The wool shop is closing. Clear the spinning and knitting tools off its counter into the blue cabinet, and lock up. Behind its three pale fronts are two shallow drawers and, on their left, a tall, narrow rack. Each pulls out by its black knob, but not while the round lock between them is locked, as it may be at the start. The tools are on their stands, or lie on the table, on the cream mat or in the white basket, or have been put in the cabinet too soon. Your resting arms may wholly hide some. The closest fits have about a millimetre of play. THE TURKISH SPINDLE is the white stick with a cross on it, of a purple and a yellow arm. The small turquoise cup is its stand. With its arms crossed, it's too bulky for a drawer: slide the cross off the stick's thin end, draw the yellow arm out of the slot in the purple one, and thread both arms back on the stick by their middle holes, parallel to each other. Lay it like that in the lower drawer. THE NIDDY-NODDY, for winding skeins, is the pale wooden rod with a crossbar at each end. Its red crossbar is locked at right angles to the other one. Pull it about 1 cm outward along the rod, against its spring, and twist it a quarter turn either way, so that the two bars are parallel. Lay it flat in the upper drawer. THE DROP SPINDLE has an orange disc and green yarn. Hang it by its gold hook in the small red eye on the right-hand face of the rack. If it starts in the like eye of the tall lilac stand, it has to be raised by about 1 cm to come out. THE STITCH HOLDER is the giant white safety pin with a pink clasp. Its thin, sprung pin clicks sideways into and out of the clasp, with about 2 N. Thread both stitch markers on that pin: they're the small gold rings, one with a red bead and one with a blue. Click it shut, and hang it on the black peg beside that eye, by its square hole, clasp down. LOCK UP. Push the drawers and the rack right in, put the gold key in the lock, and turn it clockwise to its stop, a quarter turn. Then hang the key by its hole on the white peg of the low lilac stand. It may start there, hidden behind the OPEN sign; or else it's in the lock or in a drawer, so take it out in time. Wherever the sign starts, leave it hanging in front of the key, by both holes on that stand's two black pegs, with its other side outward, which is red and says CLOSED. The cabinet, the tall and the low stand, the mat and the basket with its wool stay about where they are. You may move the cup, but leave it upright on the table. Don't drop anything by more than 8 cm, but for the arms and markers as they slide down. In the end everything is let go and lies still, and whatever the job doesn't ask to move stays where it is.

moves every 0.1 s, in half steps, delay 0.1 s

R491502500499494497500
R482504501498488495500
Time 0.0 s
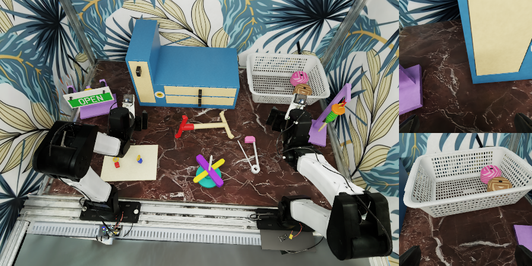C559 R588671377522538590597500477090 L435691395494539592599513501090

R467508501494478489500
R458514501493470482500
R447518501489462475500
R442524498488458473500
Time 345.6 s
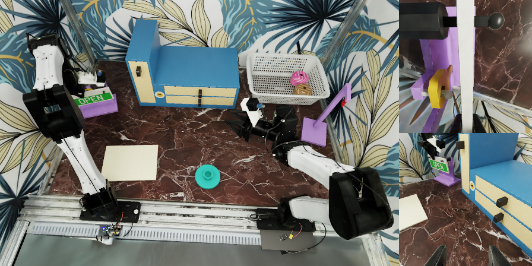C559 R535664364417520551552499585039 L393676402496599515530515406007

L509494475
L510494472
L511494470
L511494470497502501494
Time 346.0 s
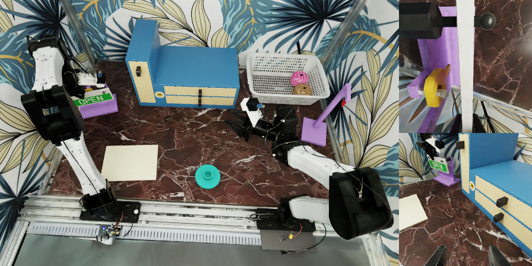C559 R535664364417520551552499585039 L393676400496599516530517406006

L512494468
L513494464
L513496460492502499494
L512496457490502498494
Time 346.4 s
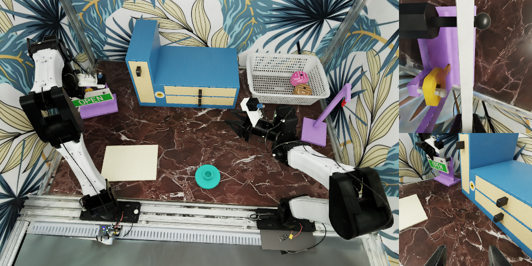C559 R535664364417520551552499585039 L393675400494598519530520407007

L513496455488502497494
L515496456488502497494
L517496457488502497494
L517496457488502497494
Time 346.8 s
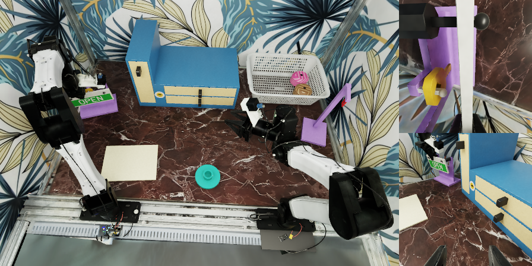C559 R535664364417520551552499585039 L394675400494598520530521407007

L515496456486500496494
L515496456486500496494
L513496460486500496494
L512498462486500496494
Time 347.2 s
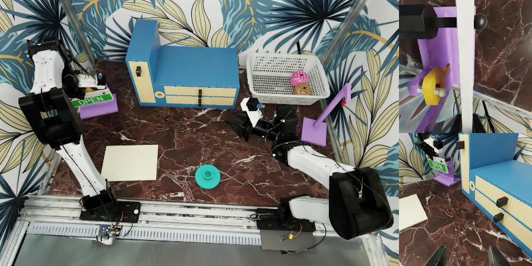C559 R535664364417520551552499585039 L394675398495598519530519407007

L507502475490502498494
L494496508
L488492527512502507494
L487492529515500506494
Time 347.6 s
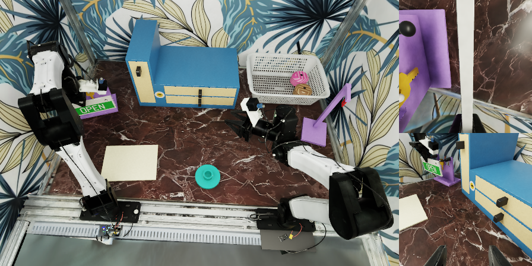C559 R535664364417520551552499585039 L397676391498600509530509405007

L488490527513500506494
L488492523511500505494
L493492516507500503494
L495492511505500502494
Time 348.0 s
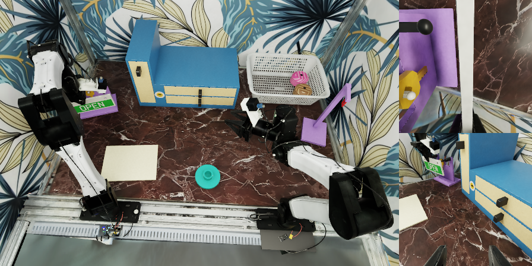C559 R535664364417520551552499585039 L396676394497599513530513405007

L497494507
L498496504
hold
hold
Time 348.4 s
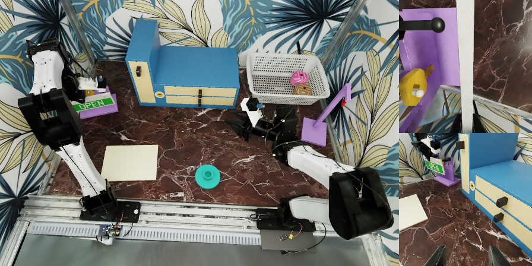C559 R535664364417520551552499585039 L396675395496599515529515406007

hold
L501496492
L503494488502500501494
L515484485509500504494
L528480482515502505494
L551476488524502504494
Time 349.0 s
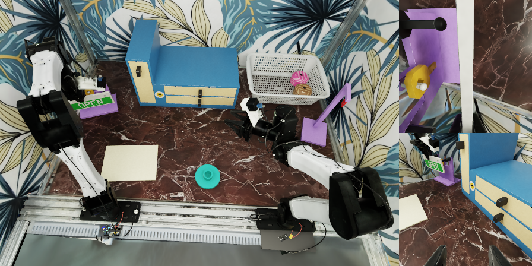C559 R535664364417520551552499585039 L397672393494598519528520406007

L567474501531504503494
L557484510528502501494
L559486515531500503494
L565488516534498502494
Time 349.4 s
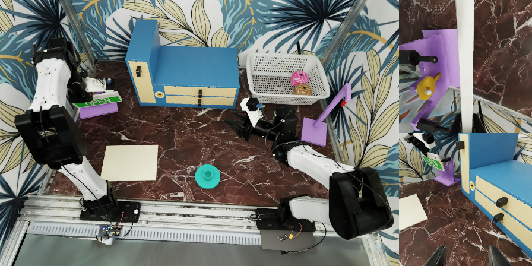C559 R535664364417520551552499585039 L408665391492594534523535409007

L561494511530498500494
L567484512536498503494
L567484512540496504494
L556492507535494505494
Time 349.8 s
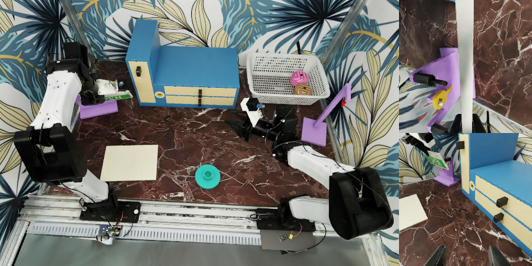C559 R535664364417520551552499585039 L420662390492587549519549415007

L561490510538494504494
L562488512542492503494
L552494510539490502494
L560490513541492501494
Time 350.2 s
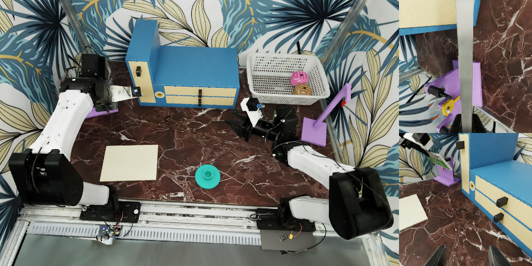C559 R535664364417520551552499585039 L433660387492577563514563424007

L563484517546490500494
L554486517542490499494
L563486517545492498494
L563482521546492494494
